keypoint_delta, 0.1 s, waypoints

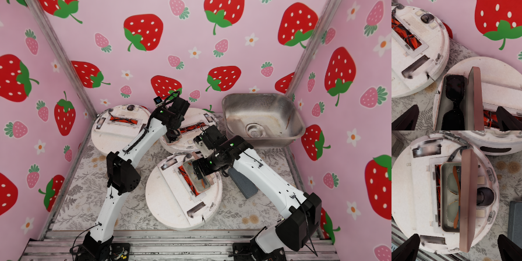R 47 695 392, -27 93 26, 86 12 49, 95. L -140 700 660, -32 64 69, 84 -15 52, 95. Camera 908, 1 76 65, 100 -1 0

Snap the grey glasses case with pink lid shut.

R492494499497499513508494512 L509500509517493505505503510
